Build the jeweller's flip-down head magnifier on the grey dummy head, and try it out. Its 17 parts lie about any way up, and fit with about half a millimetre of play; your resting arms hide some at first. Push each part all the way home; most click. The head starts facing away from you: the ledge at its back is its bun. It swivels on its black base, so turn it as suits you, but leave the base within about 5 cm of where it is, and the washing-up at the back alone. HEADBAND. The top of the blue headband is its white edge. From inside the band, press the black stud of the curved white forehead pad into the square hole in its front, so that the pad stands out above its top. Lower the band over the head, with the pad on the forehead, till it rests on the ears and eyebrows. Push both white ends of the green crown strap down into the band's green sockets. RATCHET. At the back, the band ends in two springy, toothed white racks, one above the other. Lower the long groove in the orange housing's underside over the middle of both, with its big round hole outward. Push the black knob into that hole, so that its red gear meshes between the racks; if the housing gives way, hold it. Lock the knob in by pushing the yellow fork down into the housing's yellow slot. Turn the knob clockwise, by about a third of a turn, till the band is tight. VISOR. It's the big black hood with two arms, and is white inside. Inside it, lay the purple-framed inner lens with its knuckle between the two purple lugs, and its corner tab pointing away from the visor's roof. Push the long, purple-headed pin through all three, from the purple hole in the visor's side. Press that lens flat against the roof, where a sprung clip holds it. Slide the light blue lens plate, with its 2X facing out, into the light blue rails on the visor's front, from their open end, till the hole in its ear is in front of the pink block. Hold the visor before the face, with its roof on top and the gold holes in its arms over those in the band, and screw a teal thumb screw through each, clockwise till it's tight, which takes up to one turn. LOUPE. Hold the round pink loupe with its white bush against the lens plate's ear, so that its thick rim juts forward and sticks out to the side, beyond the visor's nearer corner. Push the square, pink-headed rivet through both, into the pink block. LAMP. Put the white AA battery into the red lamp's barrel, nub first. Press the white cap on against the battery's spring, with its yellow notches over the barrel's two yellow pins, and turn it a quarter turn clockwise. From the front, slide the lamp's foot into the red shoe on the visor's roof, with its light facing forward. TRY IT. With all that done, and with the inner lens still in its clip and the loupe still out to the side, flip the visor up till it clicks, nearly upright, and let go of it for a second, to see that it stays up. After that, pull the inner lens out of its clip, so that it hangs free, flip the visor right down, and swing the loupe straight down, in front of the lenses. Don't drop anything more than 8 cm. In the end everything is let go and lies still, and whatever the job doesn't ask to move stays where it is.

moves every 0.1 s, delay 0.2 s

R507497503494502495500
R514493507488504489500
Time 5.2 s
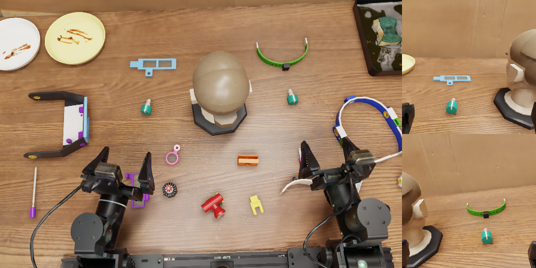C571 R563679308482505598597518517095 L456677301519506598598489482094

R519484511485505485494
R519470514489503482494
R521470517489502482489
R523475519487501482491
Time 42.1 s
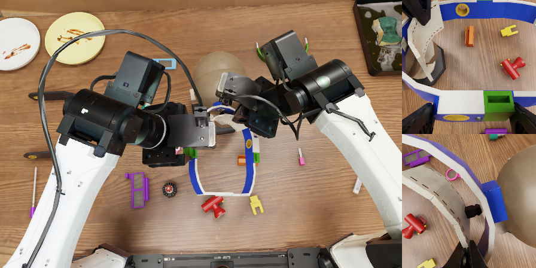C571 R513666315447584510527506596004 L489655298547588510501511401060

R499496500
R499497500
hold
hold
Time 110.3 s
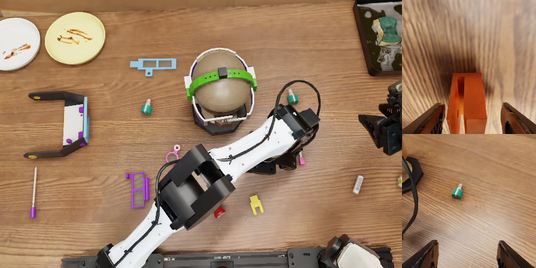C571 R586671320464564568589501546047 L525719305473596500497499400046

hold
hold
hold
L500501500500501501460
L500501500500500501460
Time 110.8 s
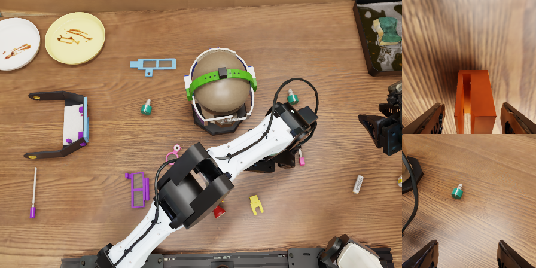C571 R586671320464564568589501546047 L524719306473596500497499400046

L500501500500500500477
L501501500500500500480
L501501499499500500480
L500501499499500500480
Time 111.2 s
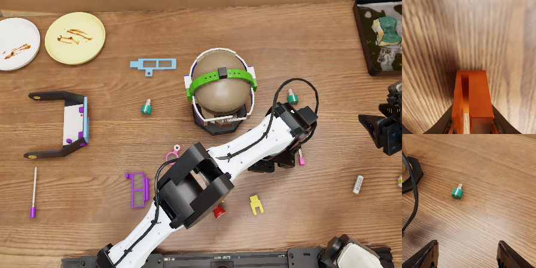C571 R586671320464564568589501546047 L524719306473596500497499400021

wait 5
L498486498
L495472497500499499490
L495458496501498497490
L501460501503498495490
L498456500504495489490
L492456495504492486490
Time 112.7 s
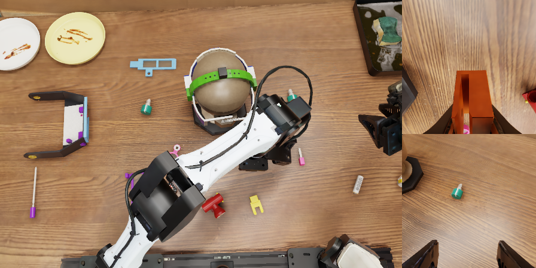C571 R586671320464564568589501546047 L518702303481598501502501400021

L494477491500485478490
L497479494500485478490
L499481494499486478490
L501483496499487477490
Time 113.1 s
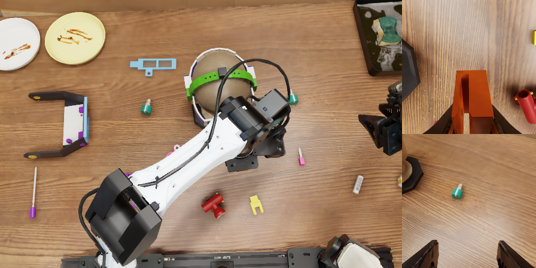C571 R586671320464564568589501546047 L515694303504600506516505401021

L503483497499487476490
R486494505498499507500 L503482497499488476490
R473487509497498514500 L503482497499490477490
R473486509497499514500 L503487496498493483490
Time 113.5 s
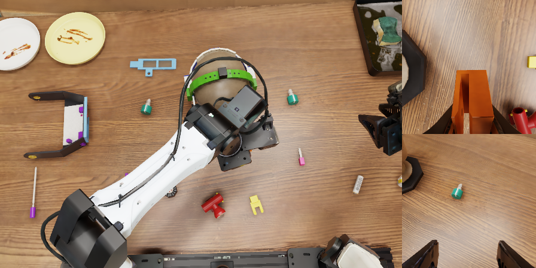C571 R586671320464564568589501545047 L515689304527596512529504404021

R467484508495498518500 L503486496497493483490
R462482508493498521500 L504485498498493481490
R468485507495498518500 L502487498498494484490
R465484505493498519508 L502483498499495482490
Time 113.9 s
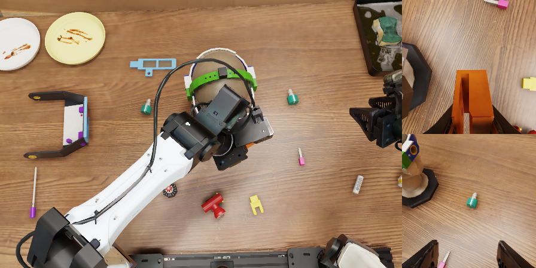C571 R578667323456562565587514546047 L516684306544588518537501407021

R461482504491497521508 L503481499500495480490
R466484504493497518500 L501485497499496484490
R465483502491498518505 L501482497499497482490
R461482500489497520505 L502480499500498479490
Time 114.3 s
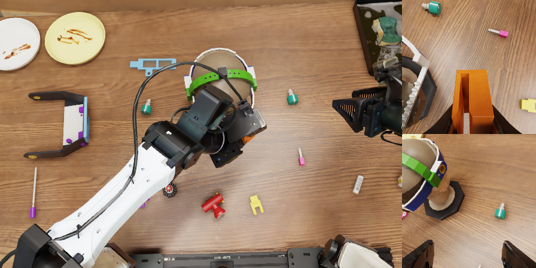C571 R568662325444558559582532547054 L517679308558578525543498410021

R467485500491497517500 L500485497499498484490
R466484498489497517500 L499482495499500483490
R462482496486496518500 L500478496501500480490
R468484497489496515500 L499482496500500484490
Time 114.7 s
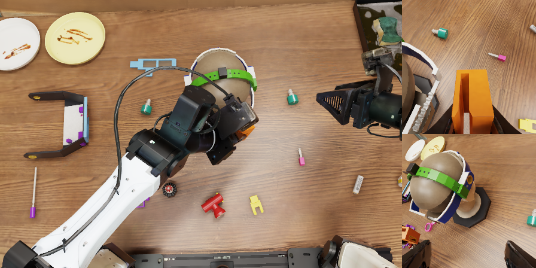C571 R558658326434554553575548545059 L517674310569565531545494411021

R467483496488496516508 L498480493500502483490
R463483493485495517508 L497476494502502480490
R469486494488495514500 L496482493500502484490
R468484492486495515500 L495480489500504484490
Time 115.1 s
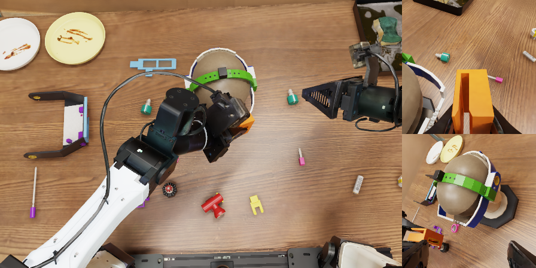C571 R549653325425550544566563541064 L516667312580549536545493411021

R464482490484495515500 L495476490503505481490
R457478486481493517500 L491471489506507479490
R456477484479493517500 L489471485506509479490
R458478482477492516500 L487473481506511481490
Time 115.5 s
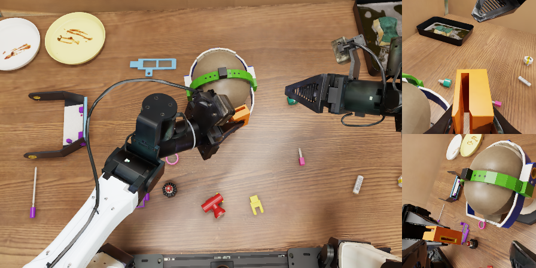C571 R538649323417546533555576534066 L514658312587529539543493410021

R459479481475492515500 L486476479507513483490
R457486485480493512500 L487480481507514486490
R457493490485495509500 L489486483506514489490
R462500491487497507500 L492493486503513493490
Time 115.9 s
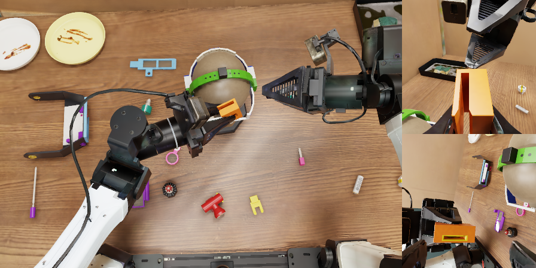C571 R525643318410539518542588521066 L509646310593502535535501407021

R478507491486499504500 L497504499498511497490
R490510491487500501500 L501512509495509500490
R496506493493500501500 L503512514494507500490
R497506493495500500500 L502503513497505499490
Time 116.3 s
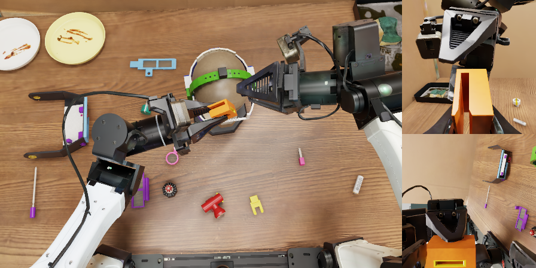C571 R515641317407534511536592515066 L506642309596491526527508404021

R497506494497499500500 L502495511499504499490
R497506494 L501494510500503499490
R498504494 L502495509
R499502496 L501496510
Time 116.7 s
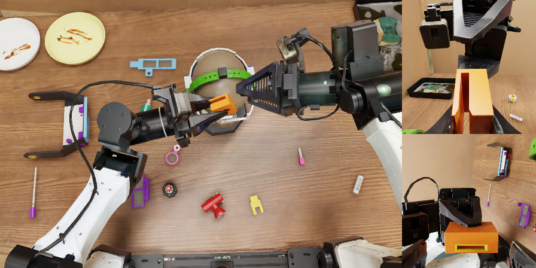C571 R515641317407535510536593511066 L507645313597492522523505403021

R499499497 L501496510500502499490
R499498498 L501496510
R500498498 L501496507
L501495504
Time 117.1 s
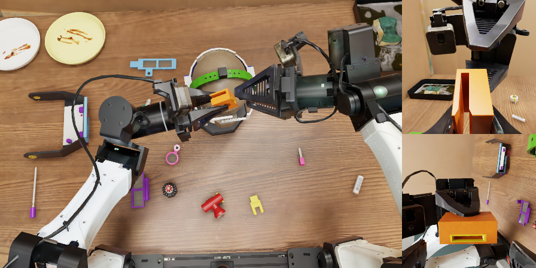C571 R514642316407535509536593510066 L507645316597491521522505403021

L500494502
L500494502
L500495502
L500494502
L500496502
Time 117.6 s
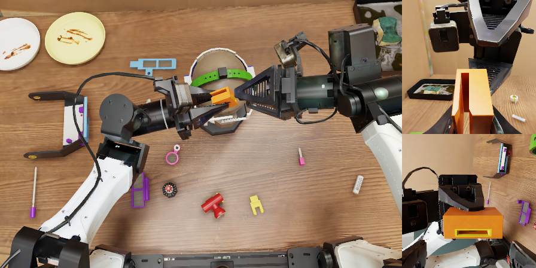C571 R514642315407535509536593511066 L507645316597491521521505402021

L500498502
hold
hold
hold
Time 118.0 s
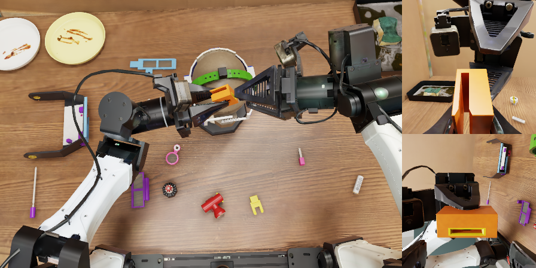C571 R514642315407535509536593511066 L507644317598491520521505402021

hold
R494502501
R490503501
R487504500
R489505499497502499500
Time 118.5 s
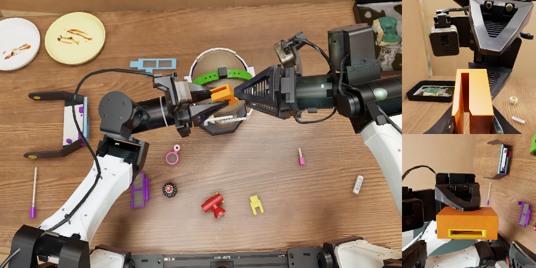C571 R513642316406534509535593512066 L507644317598491520520505402021

R491504500498502499500
R492504501497503499500
R492504502498503499500
R492504501498502499500
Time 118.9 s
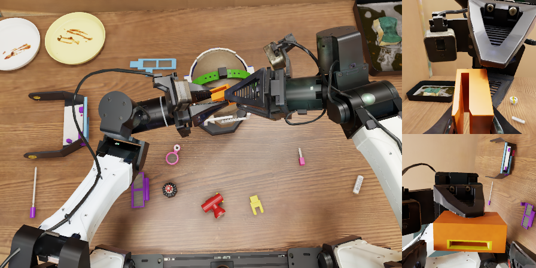C571 R509643315406533508534593513066 L507644317598491520520505402021

R494504501498502498500
R497502501498502498500
R499502502
R499501502
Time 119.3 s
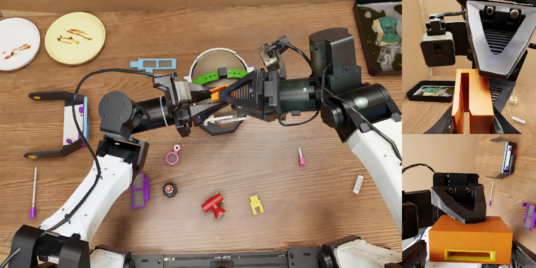C571 R507644315406533508534593512066 L507644317598491520520505402021

R499501502
R499501502
hold
hold
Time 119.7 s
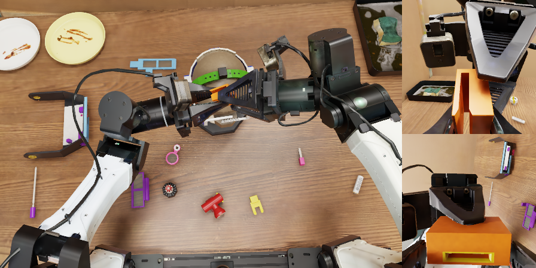C571 R507644315406534509535593511066 L507644317598491520520505402021

hold
hold
hold
R500499501501500501460
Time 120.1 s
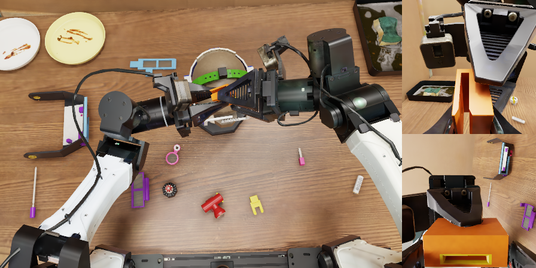C571 R507645315407535510536593510066 L507644317598491520520505402021

R500498500501500501460
R500499500500500501460
R500499500500500501460
R500499500500500501460
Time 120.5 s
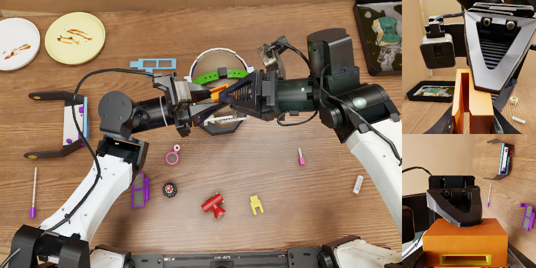C571 R507645316407535510536593510052 L507644317598491520520505402021

hold
hold
hold
hold
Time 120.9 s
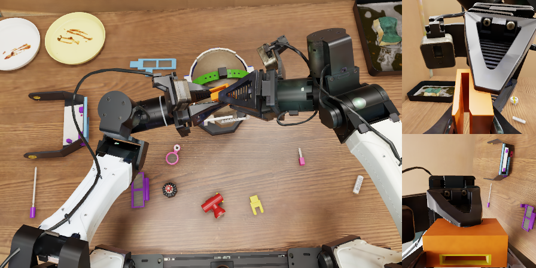C571 R507645316407535510536593511052 L507644317598491520521505402021

hold
L501501499500501500515
L500501499500501500515
L500501499500501500512
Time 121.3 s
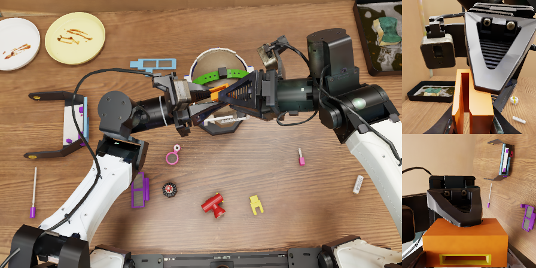C571 R507645316407534510535593511052 L507644317598491520521505402022

hold
hold
hold
L494502499
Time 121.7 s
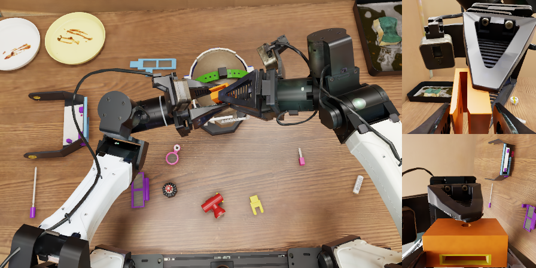C571 R506644316406534510535593510052 L507644317598490520520506402034

L488502498
L484504497
L483506496
L485508494497500501500
L487507493497500501500
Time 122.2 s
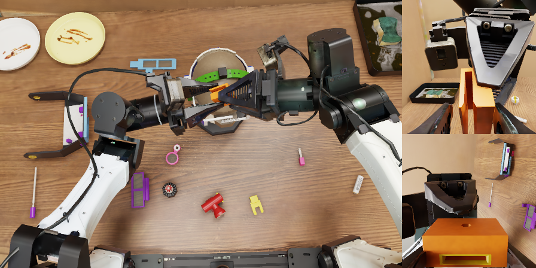C571 R507644316406534510535593510052 L504643317598490519520508402034

L489505492
L489503492
L489502492
L489502492
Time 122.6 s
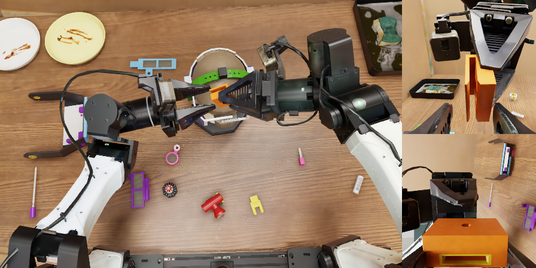C571 R507644316406534510535593511052 L500645317598491519520506402034

L492502493
L495502493
L497502494
L497502494
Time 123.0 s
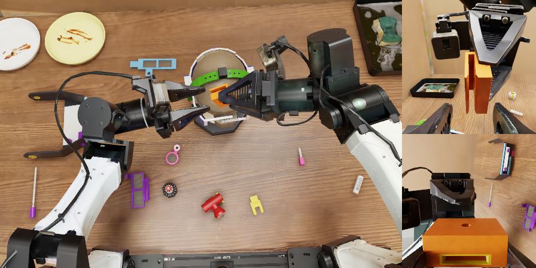C571 R507644316406534510535593511052 L498645317598491519520506402034

L497501495
L497501495
L497500497
L498500498
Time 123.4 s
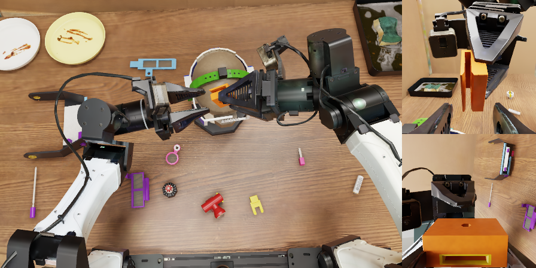C571 R507644316406534510535593511052 L498645316598491518519505402034

hold
hold
hold
hold
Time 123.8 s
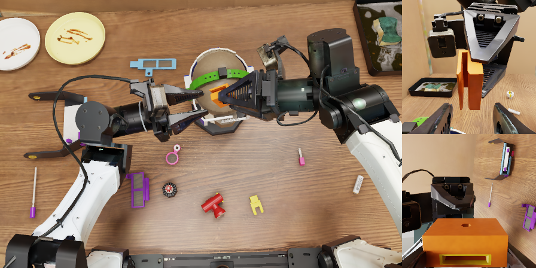C571 R507644316406534510535593511052 L497645315598491519519505402034

L495507502493498500500
L490513504487497501500
L492519505481495501500
L498520503480494501500
R496500506499502492490 L507523499481490502500
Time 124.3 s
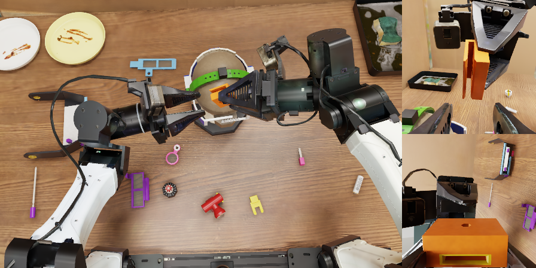C571 R507644316406534510535593511052 L495648315597494522522495402034

R492500511498505485490 L512525497483487504500
R489497520502506482490 L520525491491484506500
R489501524505507481490 L524523487498482509500
R493506522504507483490 L520520490502483509500
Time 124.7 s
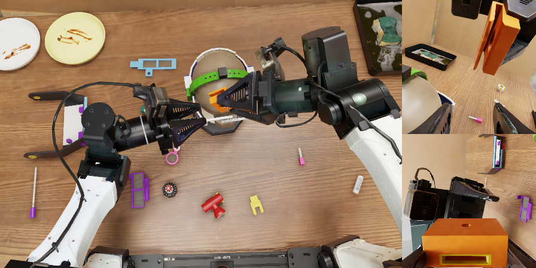C571 R506645314409541508541591504052 L496656314596502529528472408034

R495510521504506480490 L517515490509480509500
R497512519504506478490 L517514487513478509500
R497514519505505476490 L515510482516476507500
R499517518506505474490 L509505484518473504500
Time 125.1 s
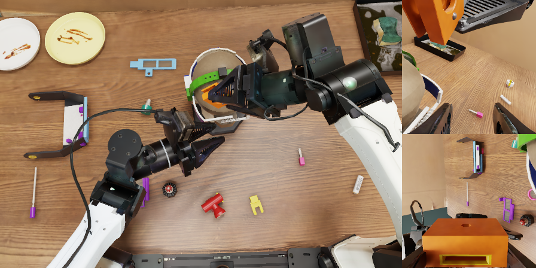C571 R504646316420559511559581501052 L506663304590510542543474413034

R502518517507504474490 L501511486515470503500
R504519516508503473490 L495521486511467503500
R506518516508502475490 L490535495504469508500
R506516516508502478490 L487544505499471514500
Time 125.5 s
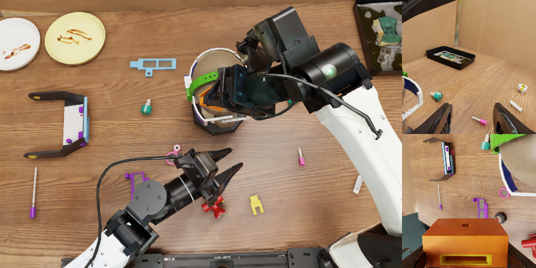C571 R503650316437577512577563501052 L513665292583502556556489418034

R506514515508502480490 L487547509497475516500
R507515513508501478490 L489530507499483511500
R508516512508499476490 L491515506500489507500
R509518512509498475490 L495505505501493504500
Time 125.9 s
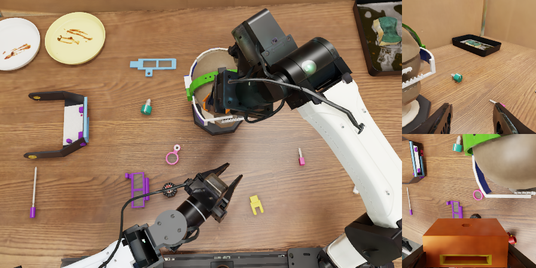C571 R505655316454588514589546504052 L512677290568510573573495432034

R511518513509498474490 L499503501501497503500
R511517513510497473490 L501503500501499503500
R511516514511497473490 L502503499501500503500
R508517514510498480490 L502502499
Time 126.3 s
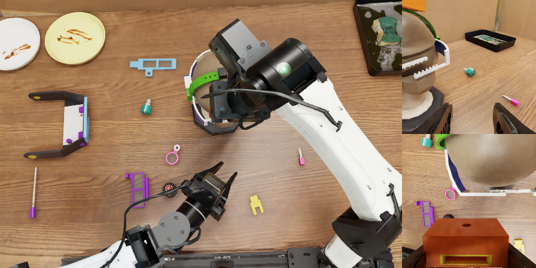C571 R508660315476596516597523509052 L510679291562512578578497438034

R507517515508499486490
R506518513506500490490
R505518509504500492490
R504514507504500494490
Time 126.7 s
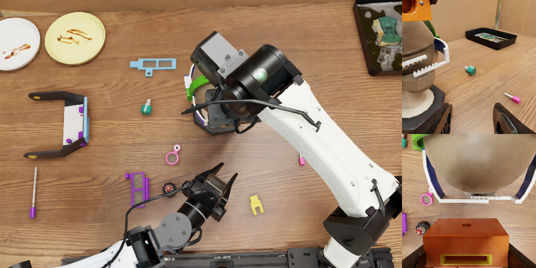C571 R510664317491597521599507513052 L510680291562513578578499438034

R503510505504500495490
R503507505505500495490
R503505504505500496490
R503503504505500497490
